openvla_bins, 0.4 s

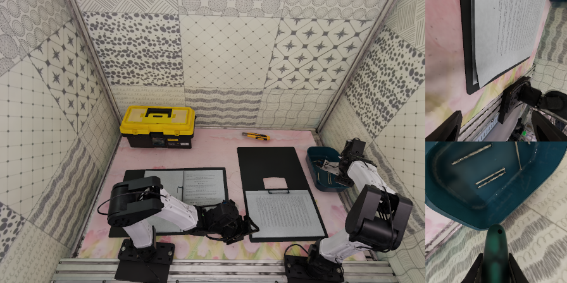R 570 149 905, 50 32 81, 44 -89 9, 26. L 135 348 810, 78 39 48, 61 -60 -52, 80. Camera 902, 3 -67 -75

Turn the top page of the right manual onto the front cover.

143 128 130 128 128 128 0 128 128 128 128 127 128 224
